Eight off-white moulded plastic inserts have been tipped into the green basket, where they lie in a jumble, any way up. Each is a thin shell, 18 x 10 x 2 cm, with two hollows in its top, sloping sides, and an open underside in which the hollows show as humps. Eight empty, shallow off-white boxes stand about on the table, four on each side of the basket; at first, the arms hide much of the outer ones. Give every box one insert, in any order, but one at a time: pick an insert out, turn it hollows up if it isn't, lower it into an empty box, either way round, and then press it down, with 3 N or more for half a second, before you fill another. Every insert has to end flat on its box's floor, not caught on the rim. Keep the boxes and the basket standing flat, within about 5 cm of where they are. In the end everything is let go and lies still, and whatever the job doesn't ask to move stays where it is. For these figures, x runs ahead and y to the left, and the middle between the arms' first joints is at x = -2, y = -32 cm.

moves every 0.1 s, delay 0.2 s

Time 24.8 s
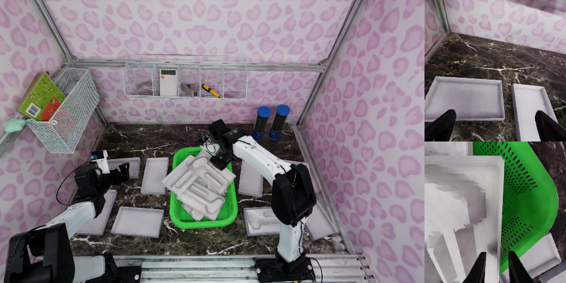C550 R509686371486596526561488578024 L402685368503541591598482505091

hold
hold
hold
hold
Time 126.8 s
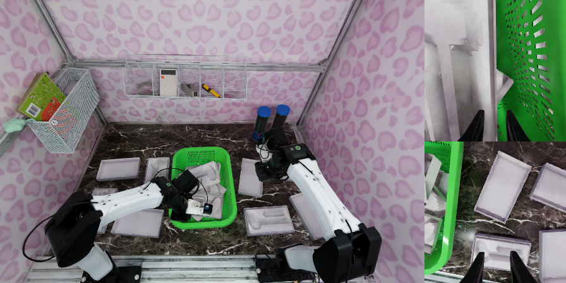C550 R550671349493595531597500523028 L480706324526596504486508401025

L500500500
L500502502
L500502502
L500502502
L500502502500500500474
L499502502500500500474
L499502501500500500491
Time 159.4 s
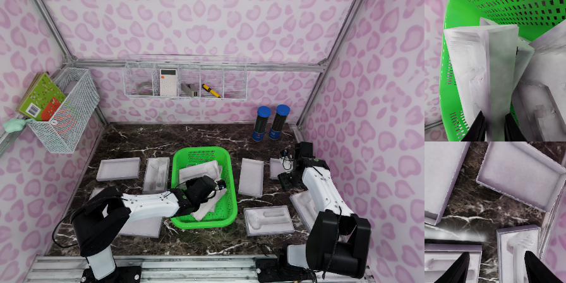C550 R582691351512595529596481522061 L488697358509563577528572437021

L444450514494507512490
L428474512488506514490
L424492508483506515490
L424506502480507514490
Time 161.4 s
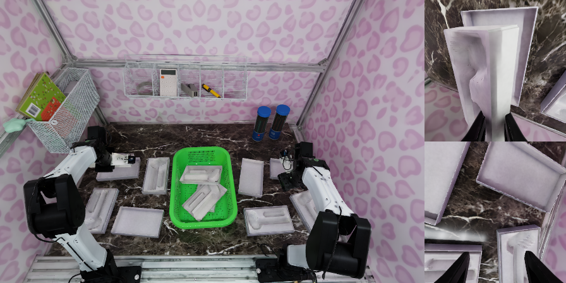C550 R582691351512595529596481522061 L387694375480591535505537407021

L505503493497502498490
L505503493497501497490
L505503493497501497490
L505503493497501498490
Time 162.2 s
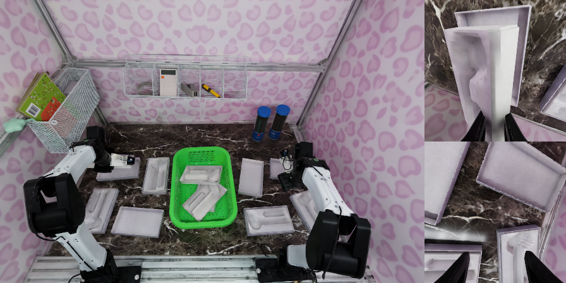C550 R582691351512595529596481522061 L388695374482592533503535406021

hold
hold
hold
L501507502503499499490
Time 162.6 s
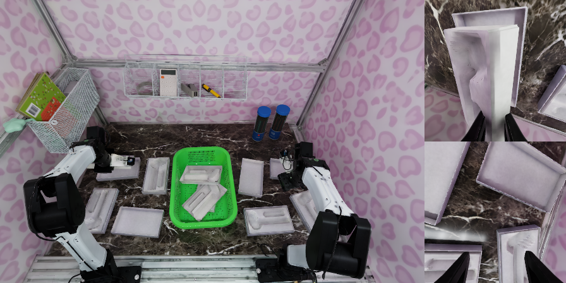C550 R582691351512595529596481522061 L388695374482593533503534406021

L501514503504498499490
L501514503504498499490
L502512506506498498490
L502509510508499498490
L503511509508499498490
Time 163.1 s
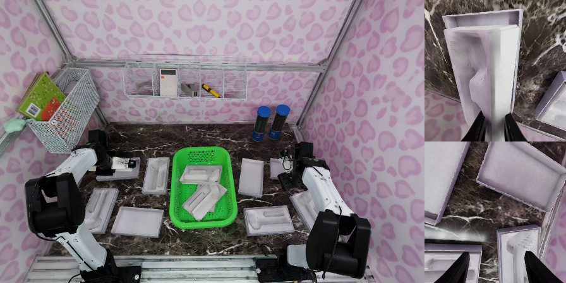C550 R582691351512595529596481522061 L389699373483593534504535406021

L502509509508499498490
L501505509507499499490
L502503510507499498490
L503503509507499497490
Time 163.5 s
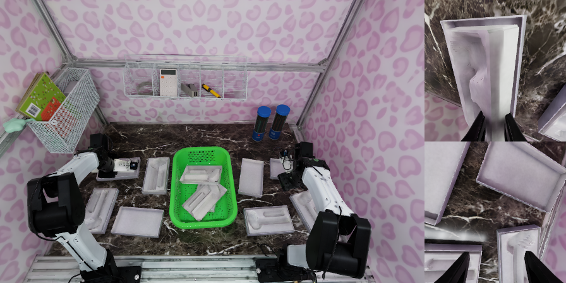C550 R582691351512595529596481522061 L390703374484591538504539408021

L504505509508499497490
L504505507507499497490
L502502507506498498490
L501498507505498498490
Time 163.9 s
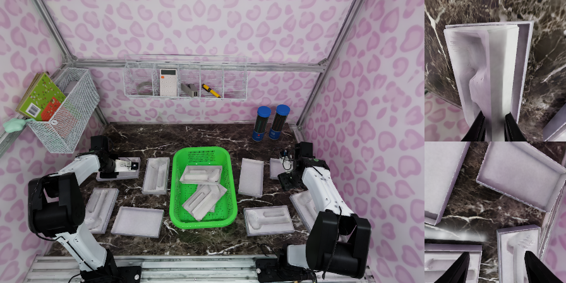C550 R582691351512595529596481522061 L391705375486590541504542410021

L500498506504498499490
L500499504503499499490
L500499503503499499490
L500499502
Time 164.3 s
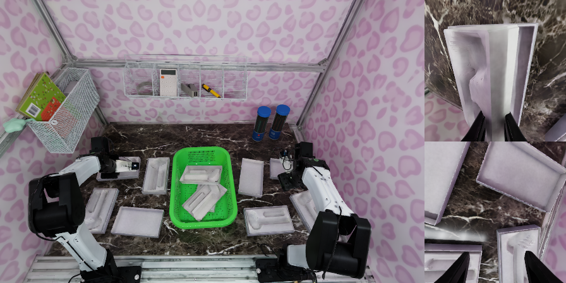C550 R582691351512595529596481522061 L391705376487589544505545411021

hold
L500498501
hold
hold
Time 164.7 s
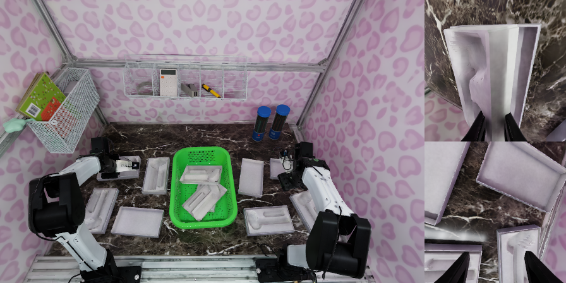C550 R582691351512595529596481522061 L391706377487588545506546411021

hold
L501501501501500500490
L502503501502500499490
L502506501503500499490
L502508501504500499490
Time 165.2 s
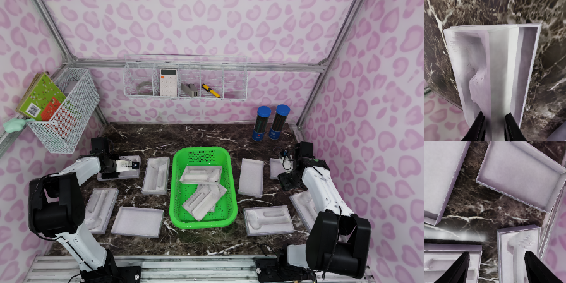C550 R582691351512595529596481522061 L391706377487588546506547412021

L501510502504501499490
L500509503503501499490
L499506504
L498507503501501499490
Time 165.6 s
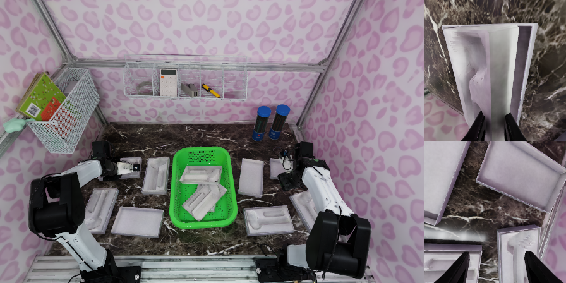C550 R582691351512595529596481522061 L392709377489587548507549413021

L497510501500501498490
L497513500499501497490
L497515499499501496490
L498515499499501496490
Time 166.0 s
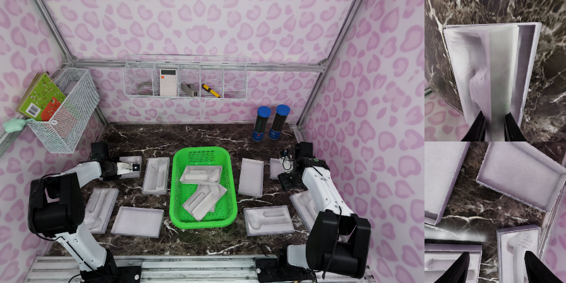C550 R582691351512595529596481522061 L391709377490586551508551415021

L499513500499501496490
L500511500
L500510500
L501510499
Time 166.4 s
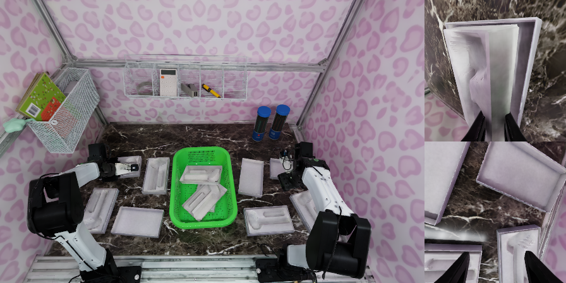C550 R582691351512595529596481522061 L390710378493585552510552415021

L500510499
L500510499
L500510499
L500509499
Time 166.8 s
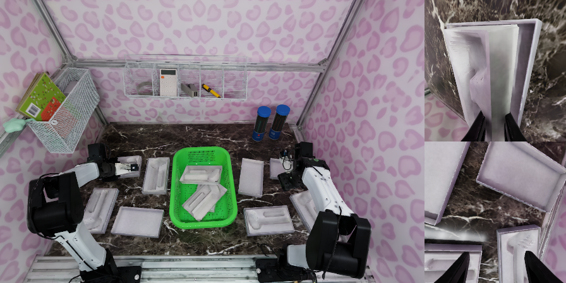C550 R582691351512595529596481522061 L391710378494585552510552415021

L500506498
L500506497
L500505497
L500505497
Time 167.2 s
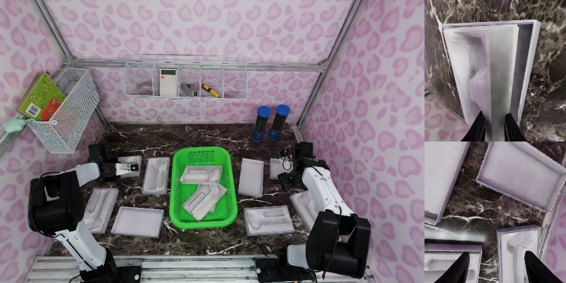C550 R582691351512595529596481522061 L390711378494585552509553416021

L501505496
L501504496
L501504496
L501503497
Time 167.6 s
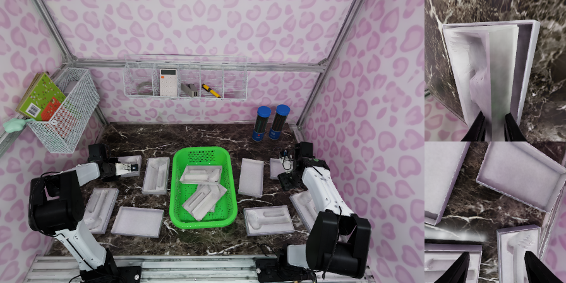C550 R582691351512595529596481522061 L390711379494585553509553416021

L501496498499500500514
L500489498501500500511
L501487496501500500520
L500482496502500500510
L503477499495500500507
L505472503489500499500
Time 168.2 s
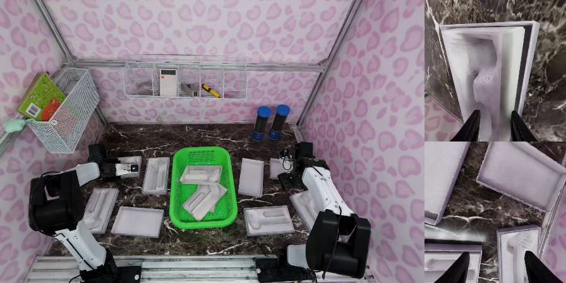C550 R582691351512595529596481522061 L391712378495586551509551415040

L507474513486500499500
L508484517486499500500
L513497513484500500500
L515501510483500500500
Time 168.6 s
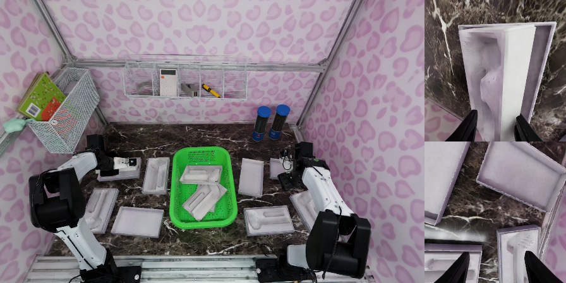C550 R582691351512595529596481522061 L391706382497592540511540409041

L510503508488499501500
L506504505493499501500
L503506501497499502500
L502505502
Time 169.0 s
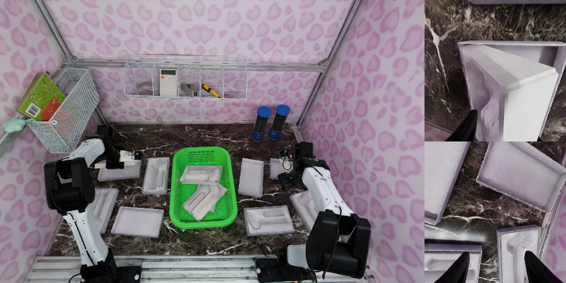C550 R582691351512595529596481522061 L394710385499597525511525404041

L501502507503500503500
L501498508504500503500
L501501508504500503500
L501504507504500503500
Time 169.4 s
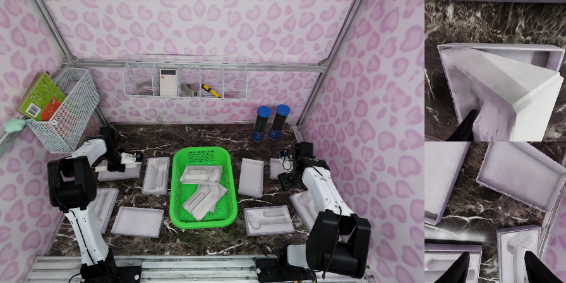C550 R582691351512595529596481522061 L394713383500598521512521403041

L501507507504500503500
L501509507503501503500
L502509506503501503500
L502508505503501503500
L502508504502501502500
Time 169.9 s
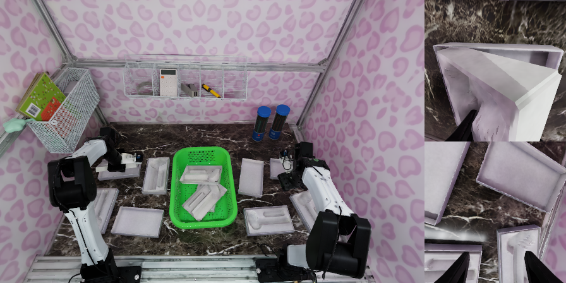C550 R582691351512595529596481522061 L394713384499597522512522403042

L502508503
L502508503
L502507503
L502507503
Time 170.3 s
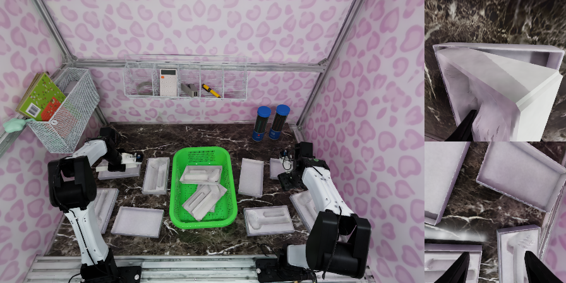C550 R582691351512595529596481523061 L394714384499597523512523404042

L502507503
L502508503
L502507503
L502508502
L502507503
L502507503
L502507503
L502507503
L502507503
L502507503
L501499501501500501500
L500491499501500500500
L500486499505500500505
L502480499509500501505
L503478497513501502510
L502474497517501502507
L501472500518501502506
L500473503517500502500
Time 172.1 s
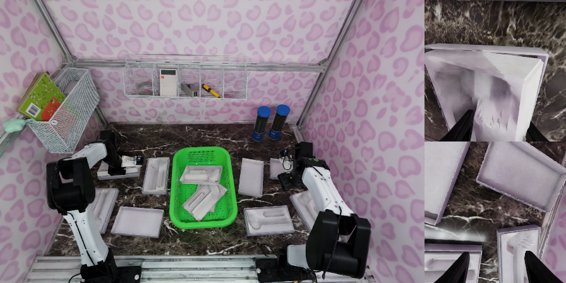C550 R582691351512595529596481523061 L395715379499597525512524404053

L499474508515500502500
L499476507512500502500
L499477506511500502500
L499478502509500502500
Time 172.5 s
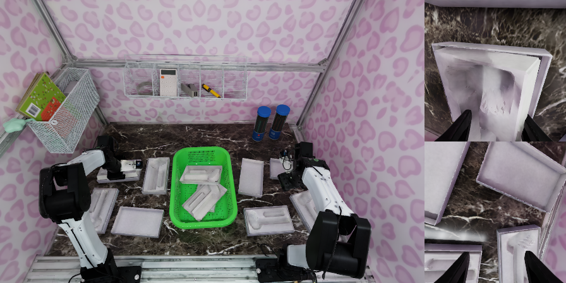C550 R582691351512595529596481523061 L396714377499595531512531406055

L499478503509500502500
L499477502508500502500
L499477501508500502500
L499476500508500502500
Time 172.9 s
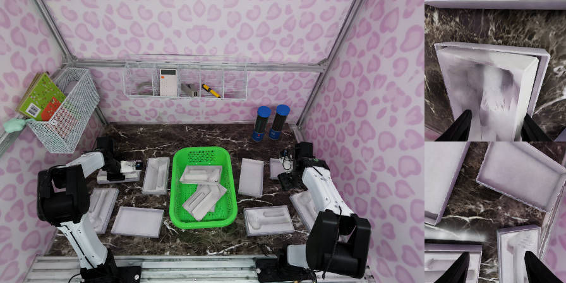C550 R582691351512595529596481523061 L396713375499595532512532406055

L499477502508500502500
L498478505508500502500
L498479507508501502500
L498479507508501502500
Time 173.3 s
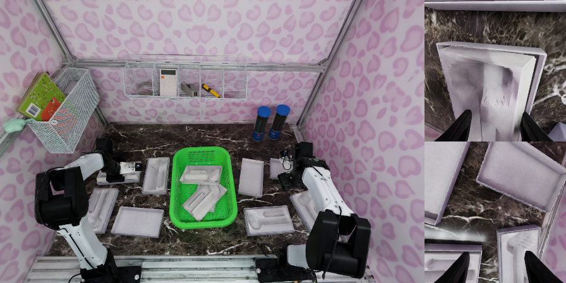C550 R582691351512595529596481523061 L397712374499595532512532406055

L498479507508500502500
L498479507508501502500
L498481507507501502500
L498486507506501501500
L499494505503500501500
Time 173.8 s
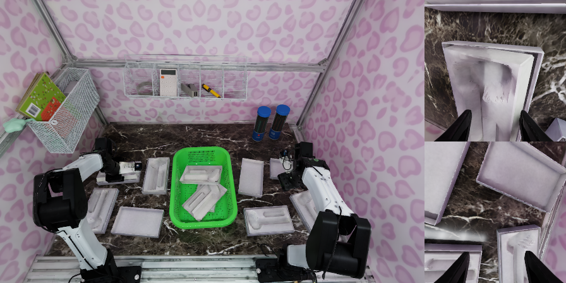C550 R582691351512595529596481523061 L396709374498593536512535407055

L500499503
L500500502
hold
hold
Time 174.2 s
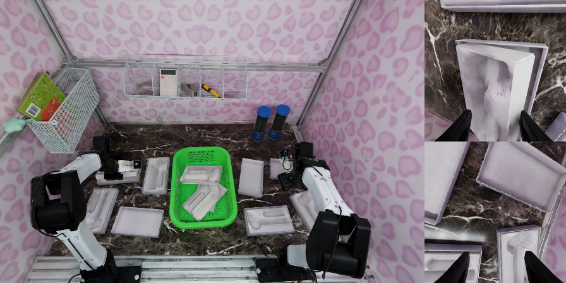C550 R582691351512595529596481523061 L396707375498592538511538408055

hold
L500501500492500499495
L501502500484500498495
L501505498477500497488
L503513489471500497491
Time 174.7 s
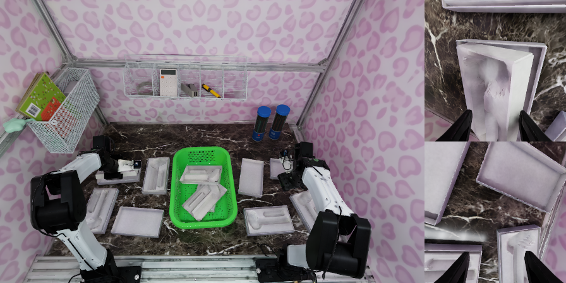C550 R582691351512595529596481523061 L396705377498593536512536407051

L505520476466500496486
L506522470463500496491
L508520469463500496488
L509523465462500496491
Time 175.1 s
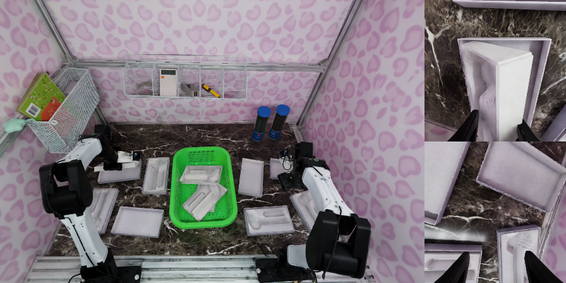C550 R582691351512595529596481523061 L394705381500598518513518402035

L510531461465500496490
L511541453466500496493
L512544450468500496494
L512547450470501496495
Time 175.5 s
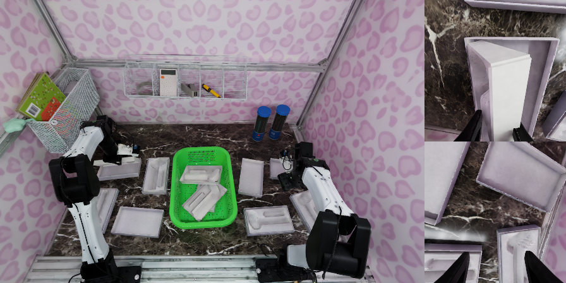C550 R582691351512595529596481523061 L394702385501600509513509401030

L512550450470501497505
L512550450470501496500
L512553450470501496500
L512553450470501496500
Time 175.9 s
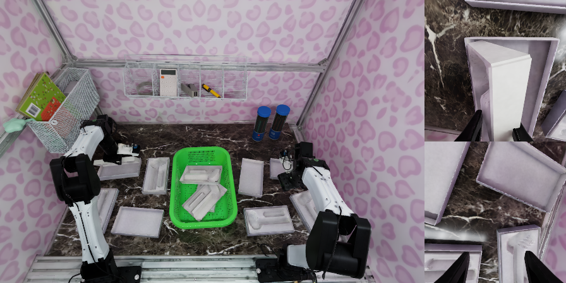C550 R582691351512595529596481523061 L394702385501600509513508401029

L512553450470501496500
L512552450470501496500
L512553450470501496500
L512553450470501496500
L512552450470501496500
L512552450470501496500
L512553450470501496500
L512553450470501496500
L512553450470501496500
L512553450470501496500
L512553450470501496500
L512552450470501496500
L500500500500500500500
hold
L501502498
L502505492496500499500
L503505490495500499500
L503506490494500499500
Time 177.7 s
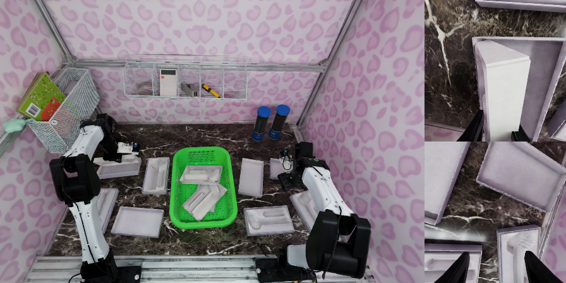C550 R582691351512595529596481523061 L393701387500599512513512402026

L504509490494500499500
L503511490494500499500
L502513490495500499500
L502513490495500499500
L502513490495500499500
L502513490494500499500
L502513490494500499500
L502513490494500499500
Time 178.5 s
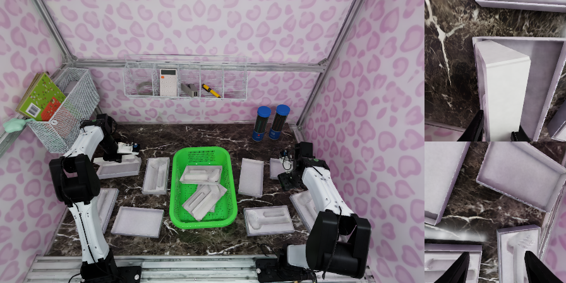C550 R582691351512595529596481523061 L393701387500599513513513402026

L502513490494500499500
L502512490494500499500
L502512490494500499500
L502512490494500499500
L502512490494500499500
L502512490494500499500
L502512490494500499500
L502512490494500499500
L502512490494500499500
L503509489494500499514
L503505489495500499510
L502504489496500499517
L502500493498500500510
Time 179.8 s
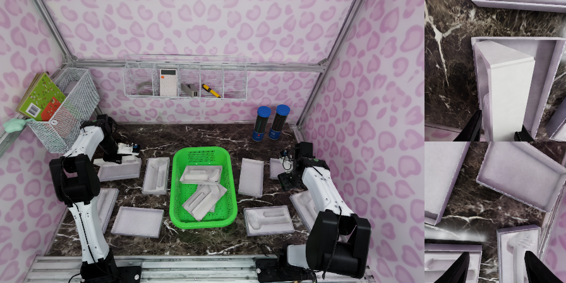C550 R582691351512595529596481523061 L394703384501600509513509401038

L501499493500500500519
L501497494501500500513
L500493498502500500507
L499487504505501501500
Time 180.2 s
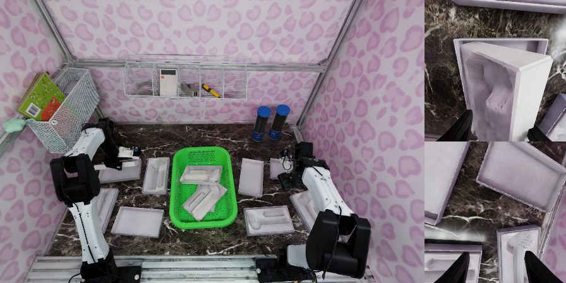C550 R582691351512595529596481523061 L395706380502600504514503401059

L499485507506501501500
L499485508506501501500
L499486507506500501500
L500487507505500501500
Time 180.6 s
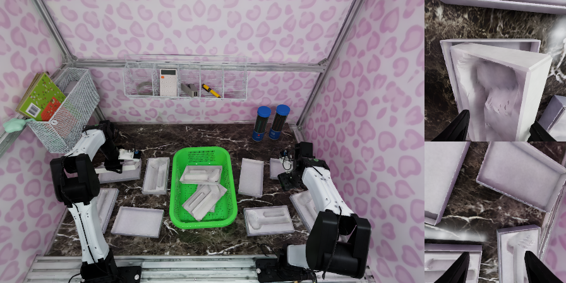C550 R582691351512595529596481523061 L395707380502600503514503401059

L500488506505500501500
L499492504503500501500
L499497503
hold
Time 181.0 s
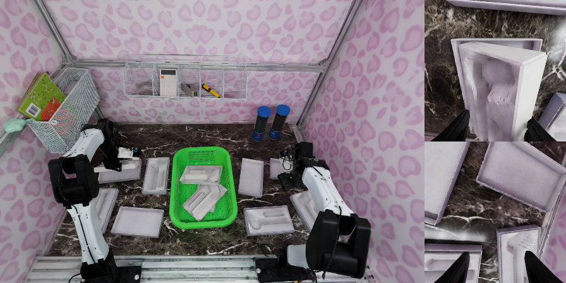C550 R582691351512595529596481523061 L394703381501600508513507401059

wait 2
L500506498499500500506
L501510495498500499506
L501510495
L501512494498500499508
